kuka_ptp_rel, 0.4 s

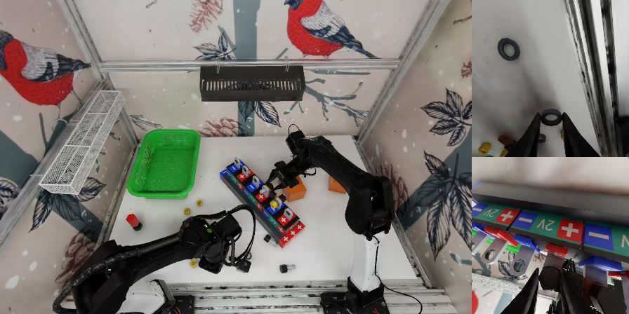R joints 20 118 104 -67 -40 72, 366 -65 140, -12 64 -76, -80 -52 -31, 26. L joints -52 76 42 -49 1 60, 131 128 46, 4 -9 -99, -92 38 -8, 29. Camera -111 72 887, 64 -1 -77, -2 -100 0

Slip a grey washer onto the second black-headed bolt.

R: GRIP(0.2)
L: PTP_REL {A1 4.48, A2 -5.31, A3 -4.02, A4 11.94, A5 3.04, A6 -4.23}
L: GRIP(0.0)
